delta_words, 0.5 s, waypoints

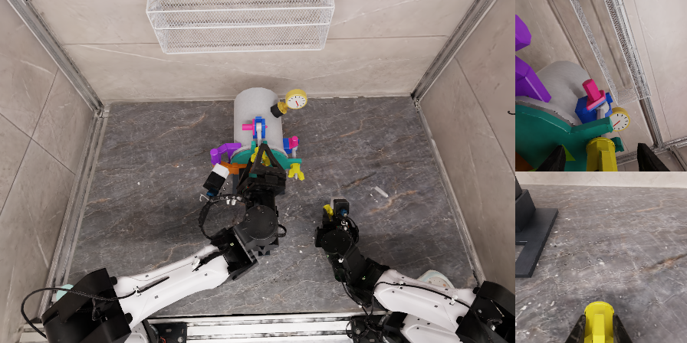R 197 764 262, -3 42 90, 100 -1 3, 21. L 4 546 314, -4 -3 100, 39 -92 -1, 54. Camera 838, 0 89 45, 100 0 0

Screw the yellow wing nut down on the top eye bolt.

R right 0 tipaway 0 close 11 L right 1 tipleft 1 close 39
